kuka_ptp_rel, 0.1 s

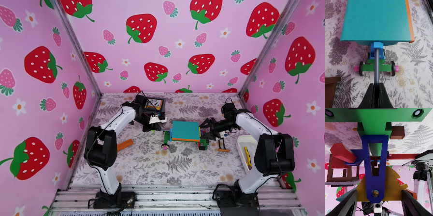R joints 3 96 68 -58 -52 99, 308 -159 146, 5 79 -61, -100 8 2, 67. L joints -17 105 84 -55 41 73, 333 84 146, -6 -67 -74, -100 9 0, 7. Camera -122 61 885, 64 0 -77, -1 -100 -1

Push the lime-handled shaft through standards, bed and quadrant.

R: PTP_REL {A1 -0.17, A2 -0.31, A3 -0.19, A4 -0.03, A5 0.51, A6 0.27}
R: GRIP(26.6)
L: PTP_REL {A1 -0.16, A2 -0.01, A3 -0.04, A4 0.17, A5 -0.02, A6 -0.20}
L: GRIP(3.6)
